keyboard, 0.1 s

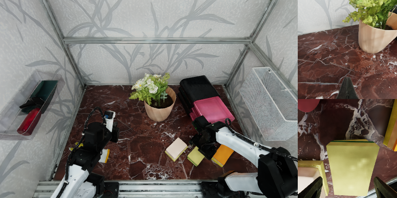R 276 820 313, -2 100 1, 69 2 -72, 82. L -168 675 394, 27 43 86, 95 -1 -30, 0. Camera 882, 0 77 64, 100 0 0

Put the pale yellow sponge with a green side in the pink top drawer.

R> f3
